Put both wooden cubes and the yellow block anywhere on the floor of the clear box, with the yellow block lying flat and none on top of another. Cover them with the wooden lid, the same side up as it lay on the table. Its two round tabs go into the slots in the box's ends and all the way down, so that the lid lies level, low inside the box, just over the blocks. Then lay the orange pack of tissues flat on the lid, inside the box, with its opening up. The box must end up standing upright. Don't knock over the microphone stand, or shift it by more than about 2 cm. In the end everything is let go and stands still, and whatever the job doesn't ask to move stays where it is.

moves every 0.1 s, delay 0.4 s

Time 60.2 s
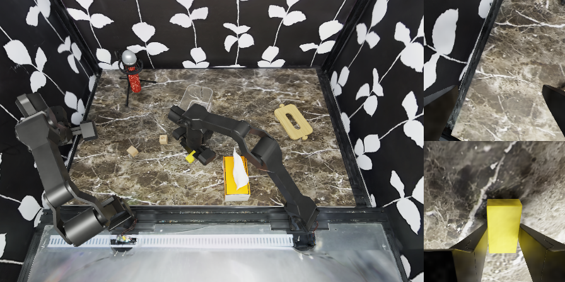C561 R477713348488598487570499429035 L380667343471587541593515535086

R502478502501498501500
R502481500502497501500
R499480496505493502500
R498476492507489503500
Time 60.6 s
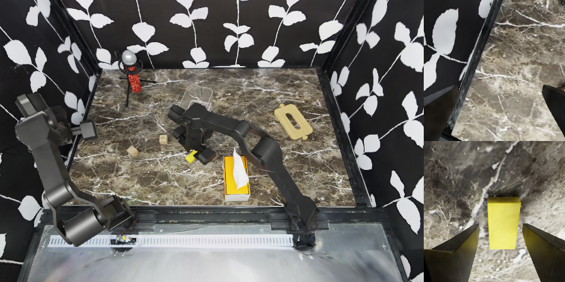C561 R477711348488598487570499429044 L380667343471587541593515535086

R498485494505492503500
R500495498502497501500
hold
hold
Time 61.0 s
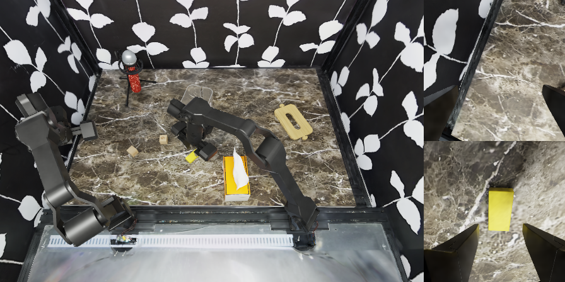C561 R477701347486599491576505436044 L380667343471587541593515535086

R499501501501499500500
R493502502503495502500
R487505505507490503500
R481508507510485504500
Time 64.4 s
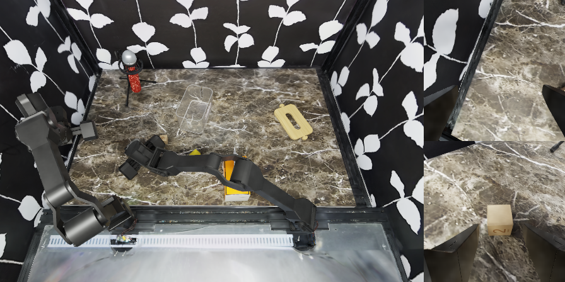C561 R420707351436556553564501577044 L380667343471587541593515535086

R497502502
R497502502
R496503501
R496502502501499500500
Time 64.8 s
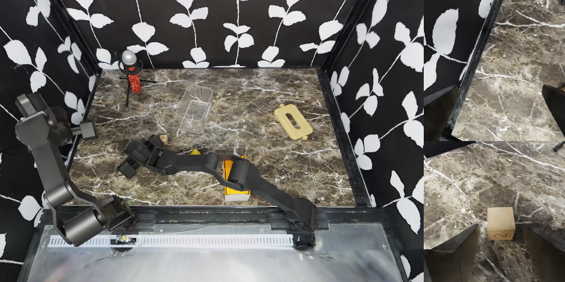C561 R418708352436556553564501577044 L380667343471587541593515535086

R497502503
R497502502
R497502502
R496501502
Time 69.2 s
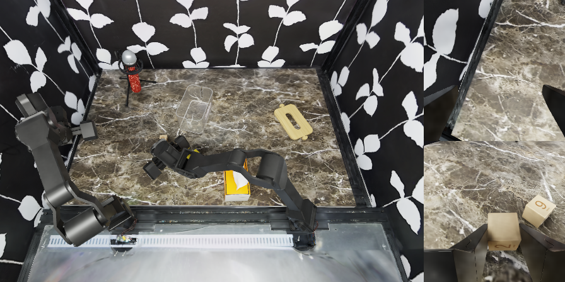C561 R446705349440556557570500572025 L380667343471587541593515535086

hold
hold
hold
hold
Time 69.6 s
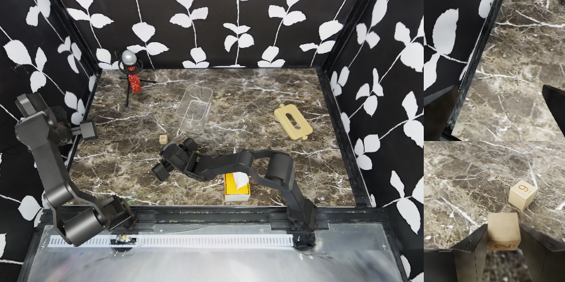C561 R452705348441556559571500571025 L380667343471587541593515535086

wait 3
R500502500
R500505499
R500505500
R501507500
R501506500
R501506500
R500505500
R500506500
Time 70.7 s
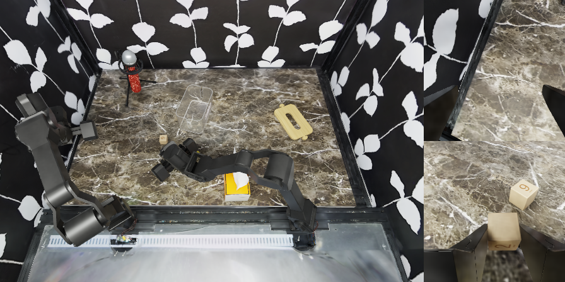C561 R452707348441556559571501571025 L380667343471587541593515535086

R500505500
R501505501
R501506500
R500504499
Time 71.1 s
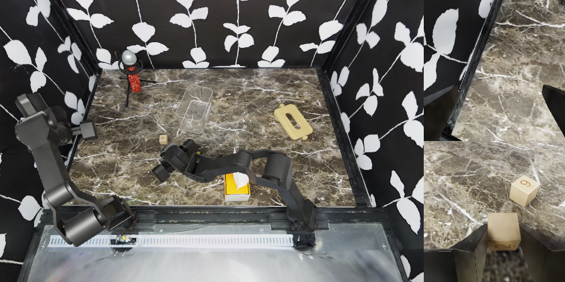C561 R452708348441556559571501571025 L380667343471587541593515535086

hold
hold
hold
R500500500500501500521
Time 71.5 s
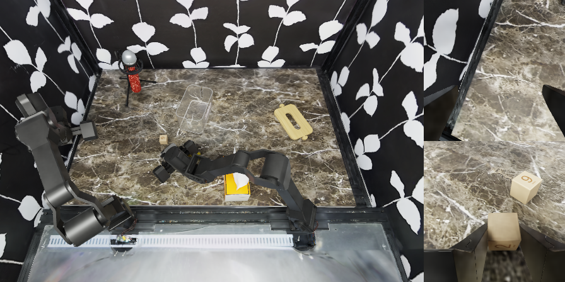C561 R452710348441556558571501571025 L380667343471587541593515535086

R501501500500501500521
R500500500500500500520
R500500500
R504496497
R507494493
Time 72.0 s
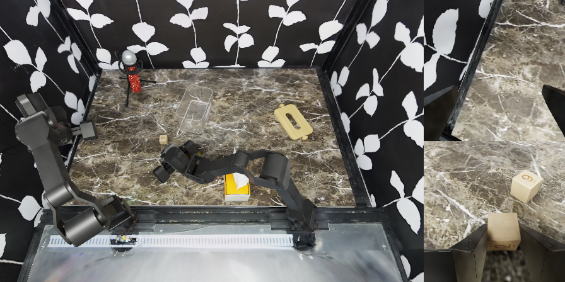C561 R452710348441556559571500570045 L380667343471587541593515535086

R510493491
R508495493
R507493494
R507493493
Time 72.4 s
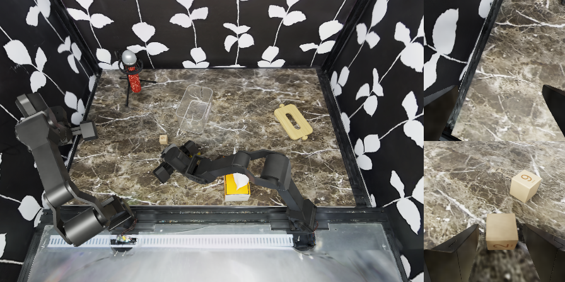C561 R453709347441556559571501571044 L380667343471587541593515535086

R506493495
R503493498500500499500
R501490501499500498500
R499485502498500497500
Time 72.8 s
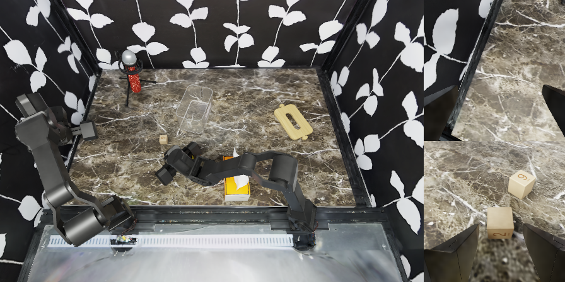C561 R456706344441556559571501571044 L380667343471587541593515535086

R496477505497500496500
R493473507496499495500
R496482505497500497500
R498494502
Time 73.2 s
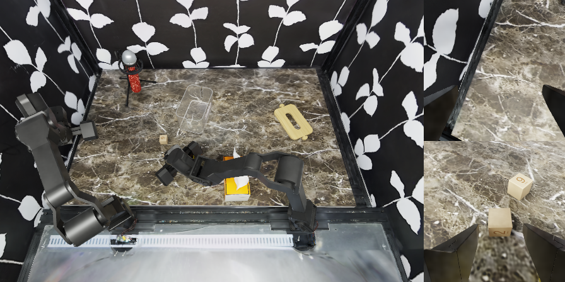C561 R457702344443558558571500571044 L380667343471587541593515535086

hold
hold
hold
hold
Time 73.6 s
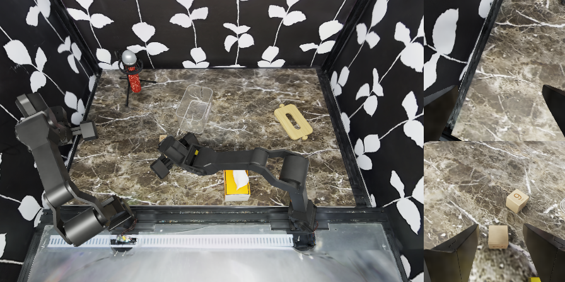C561 R455695346445562555570499571044 L380667343471587541593515535086

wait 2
R500500500499499499500
R497502501498499498500
R494504502496499495500
R492506503494500493500
R492507504493499491500
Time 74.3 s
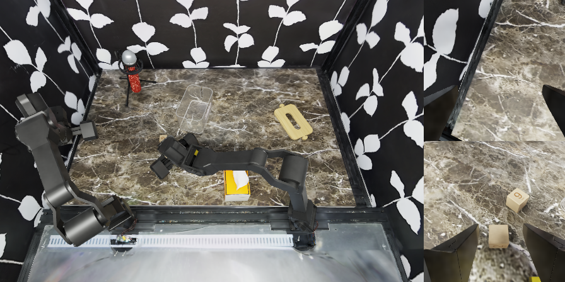C561 R455695346445563555571499571044 L380667343471587541593515535086

R493508505491499490500
R494509504490499489500
R496510502489500489500
R499509501488500488500
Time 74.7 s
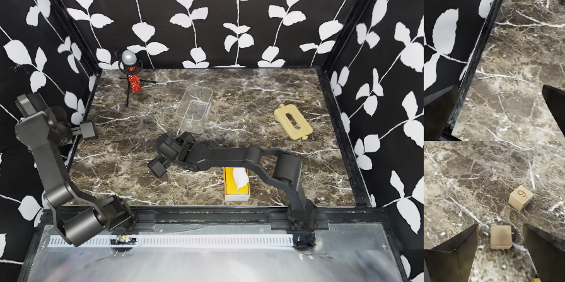C561 R452698347451571550570499571044 L380667343471587541593515535086

R502507500488501489500
R504506499489501489500
R506505498489501490500
R507504497490501491500
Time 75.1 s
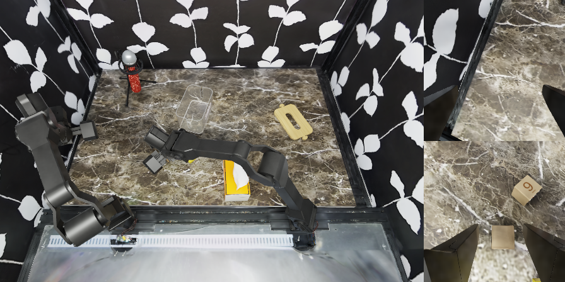C561 R451701348463584538570498572044 L380667343471587541593515535086

R506503496492501493500
R506502497494501494500
R503500498496500497500
R502500499
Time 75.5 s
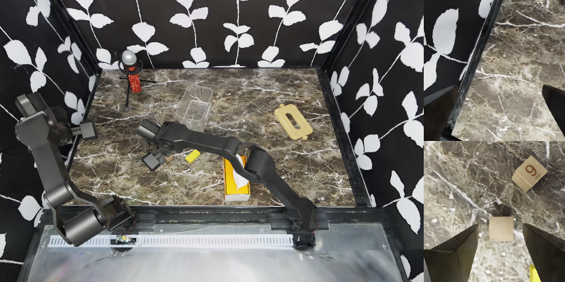C561 R453703347476594525570499571044 L380667343471587541593515535086

hold
hold
hold
hold
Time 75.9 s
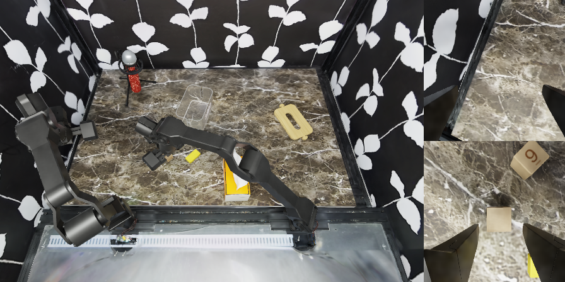C561 R454704347481596520571500570044 L380667343471587541593515535086

R500503500
R499505500
R498506501
R499506501
R500506500500499499500
R498504500
R499505501
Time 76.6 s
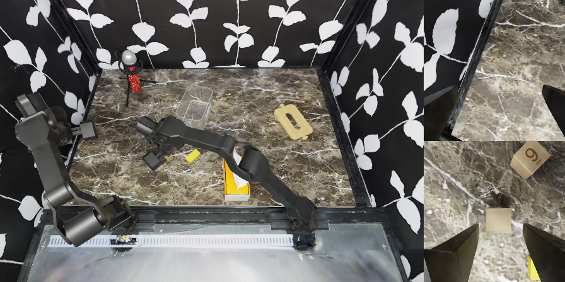C561 R454705347481596520571500570044 L380667343471587541593515535086

R498504501
R499505500
R498505500500499500500
R499505500
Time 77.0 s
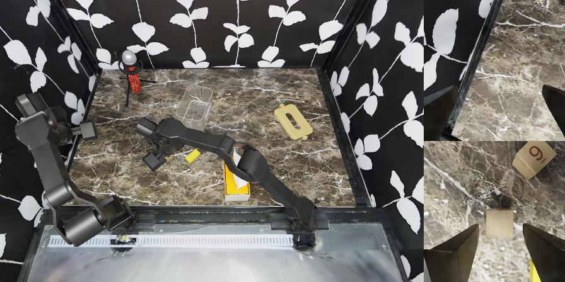C561 R454707347481596520571499571044 L380667343471587541593515535086

R499505501
R499505501
R499504500500499500500
R499502500
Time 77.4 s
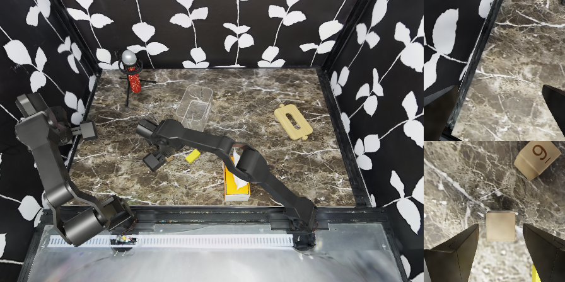C561 R453709347481596520570499571044 L380667343471587541593515535086

hold
hold
hold
hold
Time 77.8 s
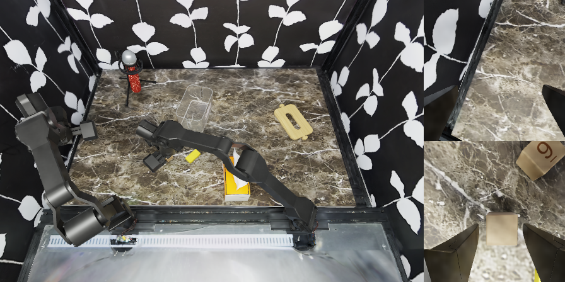C561 R453710347481596520570499572044 L380667343471587541593515535086

R500501500500500500460
R501500500500500500460
R500500500500500500471
R500500500500500500476
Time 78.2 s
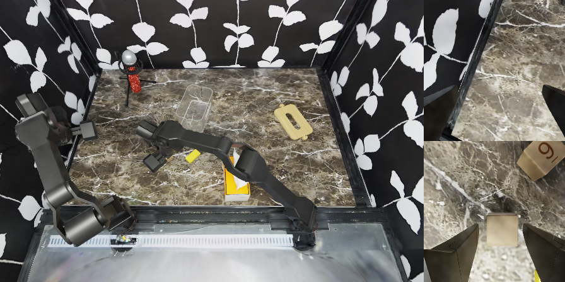C561 R453711347481596520569499572044 L380667343471587541593515535086

R500500500500500500476
R500500500500500500476
R501492500
R501484500
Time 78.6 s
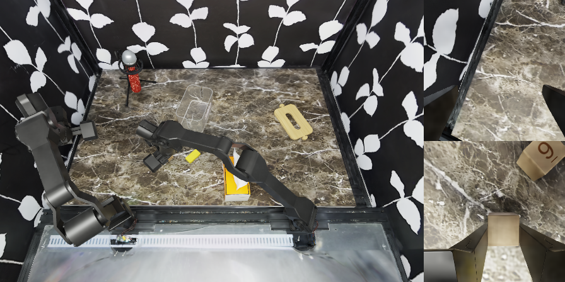C561 R453710347481596520570499572025 L380667343471587541593515535086

R500484500
R500488499
R501492499
R503495499
R506492496
R511489494
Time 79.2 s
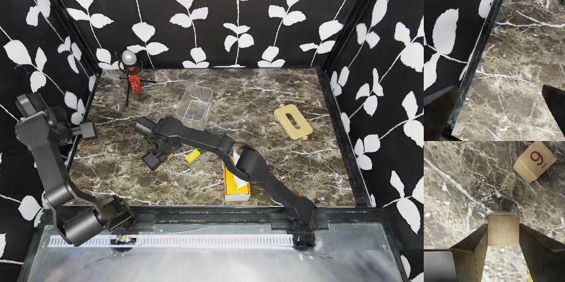C561 R453705348481596520570499572025 L380667343471587541593515535086

R507491496
R502497499
hold
hold
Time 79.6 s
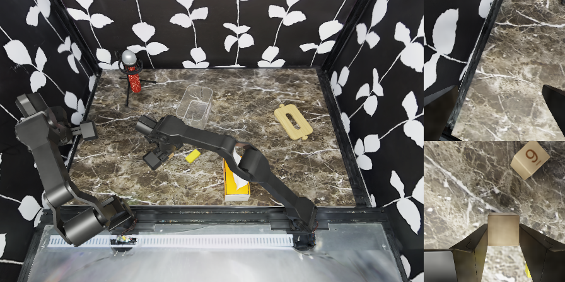C561 R456702346481596519570499572025 L380667343471587541593515535086

hold
R503500502
R510499507
R521500515
R531501520
R540502523500501500490
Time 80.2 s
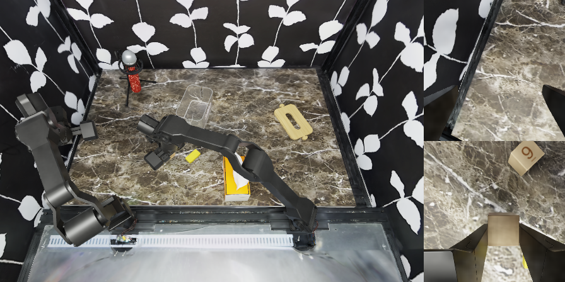C561 R457702346481596519570499572025 L380667343471587541593515535086

R546504522
R550505520
R550506516501501500490
R547506511
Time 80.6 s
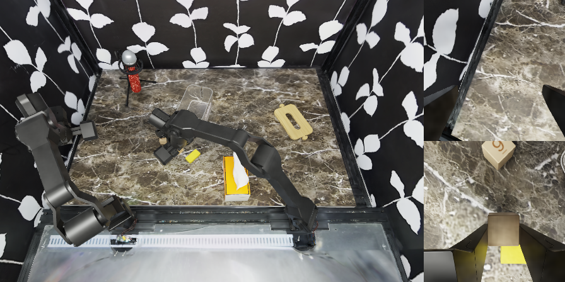C561 R466702352481596519570499572025 L380667343471587541593515535086

R541506507
R531504503
R519502501
R507501500
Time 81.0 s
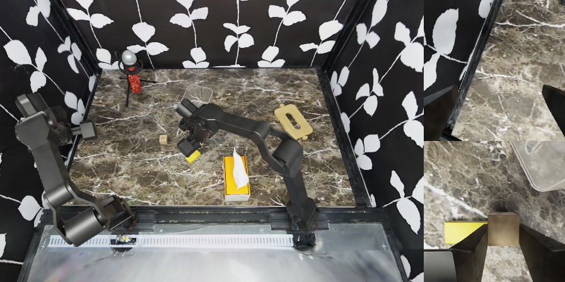C561 R486704359481596520571499571025 L380667343471587541593515535086

hold
hold
hold
hold
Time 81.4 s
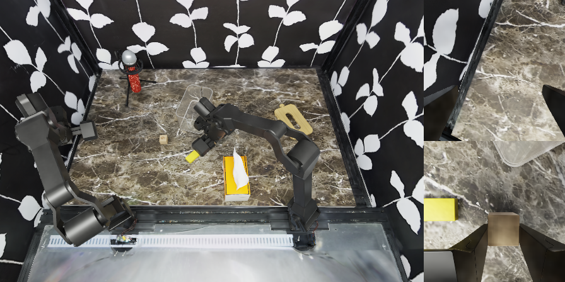C561 R497705360481596520571499571025 L380667343471587541593515535086

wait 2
R500502500
R500504500
R500505500
R501506500
R501506500
R500505500
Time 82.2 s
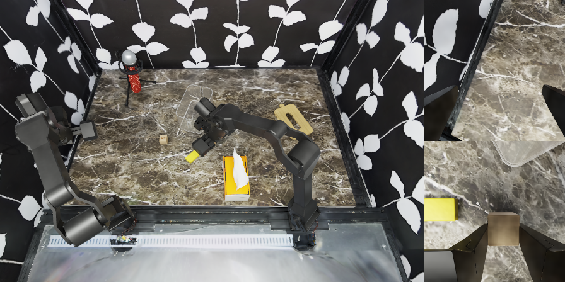C561 R497705360481596520571499571025 L380667343471587541593515535086

R500505500
R501506500
R501505500
R501506500
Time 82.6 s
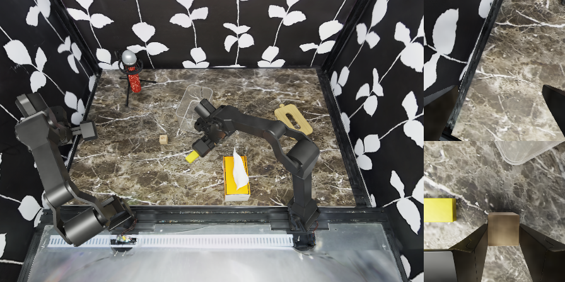C561 R496707361480596520571499571025 L380667343471587541593515535086

R501506500
R500504499
R501502500
hold
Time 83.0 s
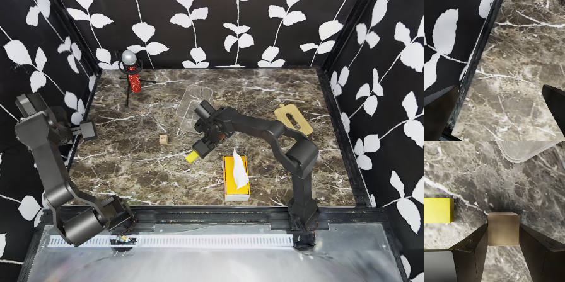C561 R496709361480596520571499571025 L380667343471587541593515535086

hold
hold
R500501500500501500521
R500500500500501500521
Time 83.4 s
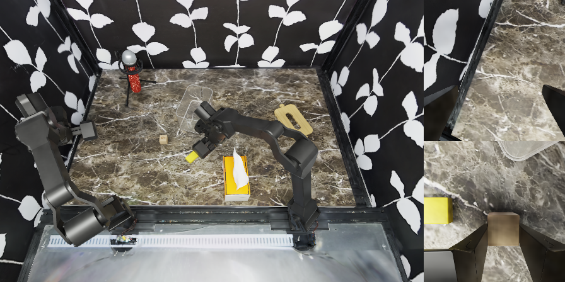C561 R496710360480596520571499571025 L380667343471587541593515535086

R501500500500500499520
R501500500
R501494499
R502488497
R503483496
R504482496
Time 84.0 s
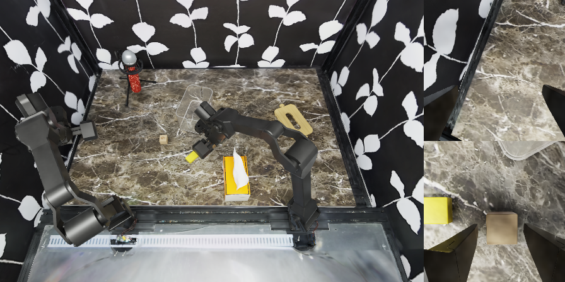C561 R497710360481596520571499571044 L380667343471587541593515535086

R503488498
R501496500
hold
hold
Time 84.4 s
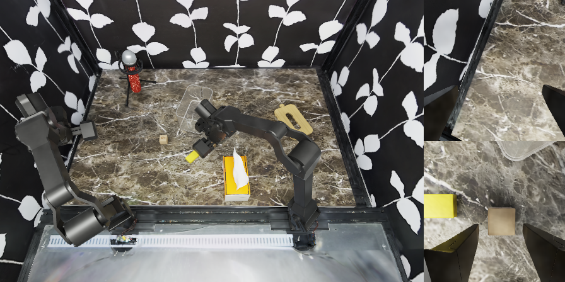C561 R497705359481596520571499571044 L380667343471587541593515535086

R499500500500499500500
R498500500501496498500
R494500499501490495500
R490501498502484492500
R487501497502479490500
R486502496503476488500
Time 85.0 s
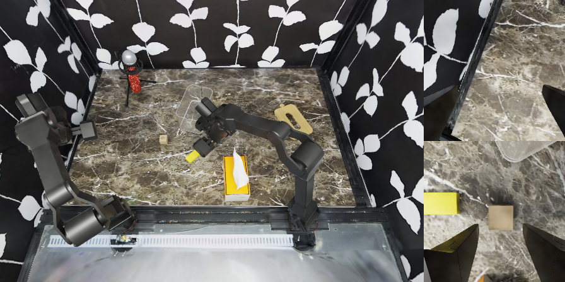C561 R497703359481596520570499572044 L380667343471587541593515535086

R484502495503473486500
R483503493502470485500
R483503492501468485500
R483503491501466484500
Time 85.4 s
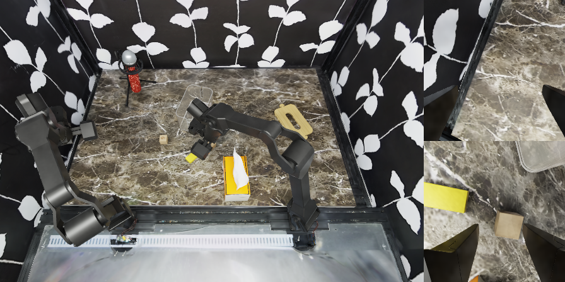C561 R494704358487597519551491585044 L380667343471587541593515535086

R484504490501466484500
R485504489500467484500
R486504489499468484500
R488503489499470485500
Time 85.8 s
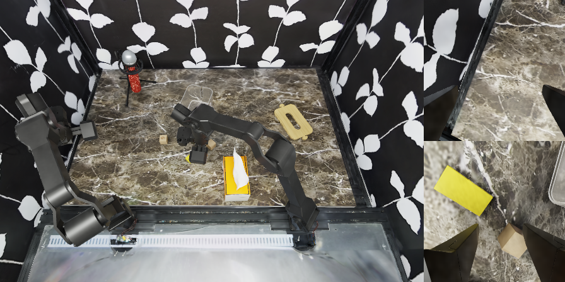C561 R486705355501598518502482598044 L380667343471587541593515535086

R489502489499472487500
R491502490498476489500
R492502492498480490500
R495501494499485493500
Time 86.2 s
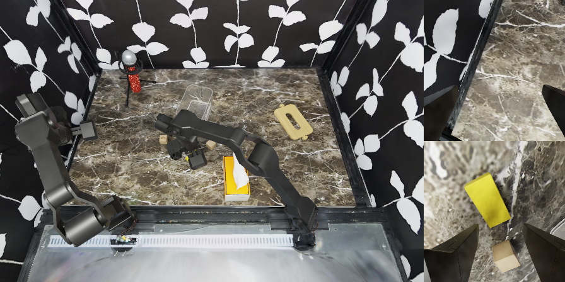C561 R481707352512597519461487591044 L380667343471587541593515535086

R498502496500491496500
R499501499500497498500
R500501500
hold
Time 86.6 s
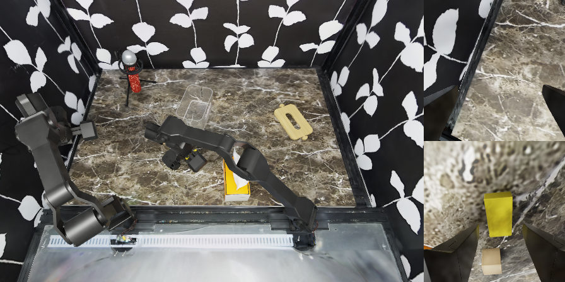C561 R477707348520595522431498573044 L380667343471587541593515535086

hold
hold
hold
R500502500
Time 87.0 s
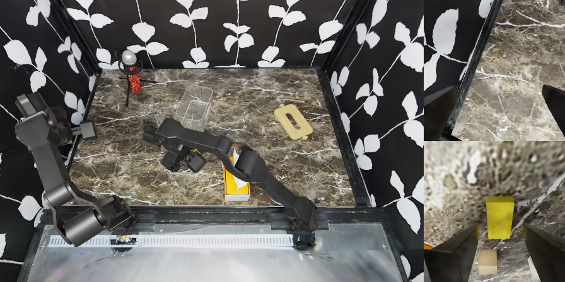C561 R477708348521595523429499571044 L380667343471587541593515535086

R502504502
R501505502
R501505502
R501504501
R501505501
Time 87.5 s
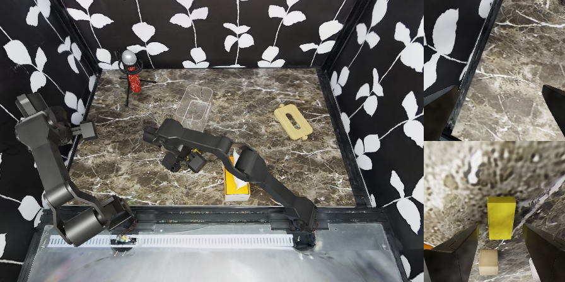C561 R477709348521595522429499571044 L380667343471587541593515535086

R501505501
R501504502
R501505501
R501505501
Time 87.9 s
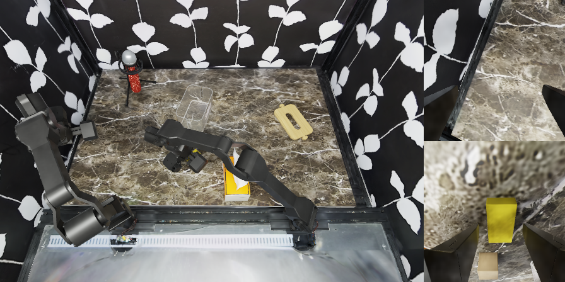C561 R477710348521595522430499571044 L380667343471587541593515535086

R501504501
R501505501
R501504501
R501503501
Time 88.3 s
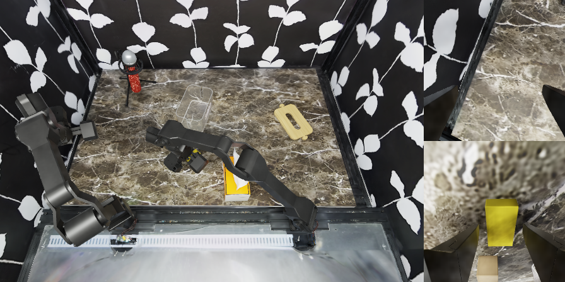C561 R478712349521595522430499571044 L380667343471587541593515535086

hold
hold
hold
hold
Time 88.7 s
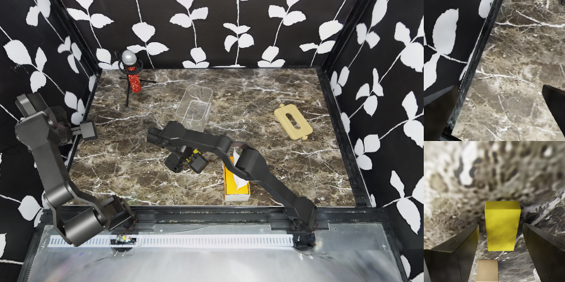C561 R478714349521595522430499571044 L380667343471587541593515535086

R499500500500500500460
R500499500500500500460
R500501500500500500471
R500501500500500500477
R500500500500500500477
R500500500500500500477
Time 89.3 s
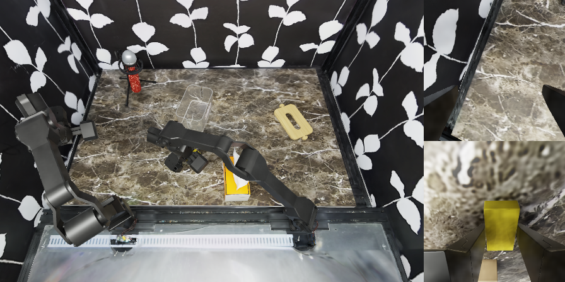C561 R478713349521595523430498571028 L380667343471587541593515535086

R500493500
R501486499
R500485498
R500487497
R500493498
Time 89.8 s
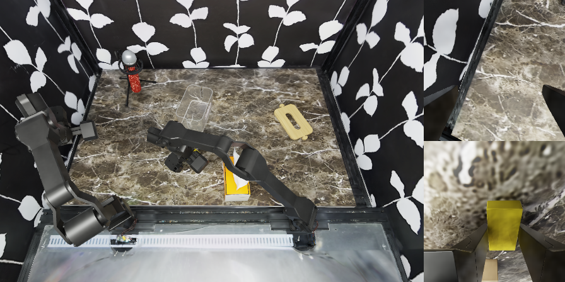C561 R478713349521595523430498571025 L380667343471587541593515535086

R500497499
hold
hold
hold
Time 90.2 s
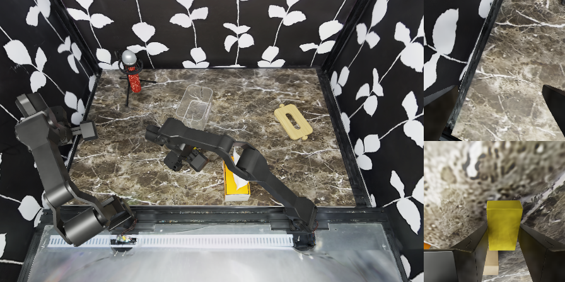C561 R478708349521595523429498571025 L380667343471587541593515535086

hold
R499501500
R499504500
R500505500
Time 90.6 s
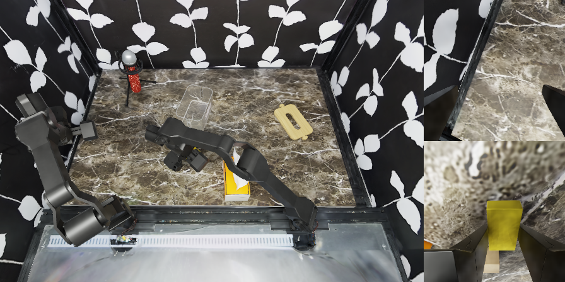C561 R478708348521595523429499571025 L380667343471587541593515535086

R501505500
R500506500
R500505500
R501506500
R500505500
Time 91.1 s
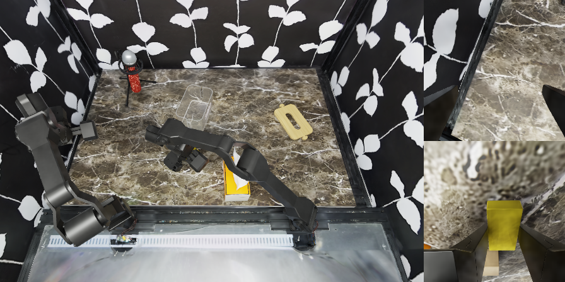C561 R478709348521595523429498571025 L380667343471587541593515535086

R500505500
R500505500
R501506501
R500504500
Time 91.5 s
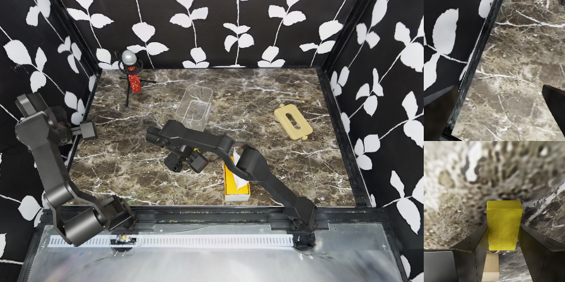C561 R478711348521595523429498571025 L380667343471587541593515535086

R500502500
hold
hold
hold
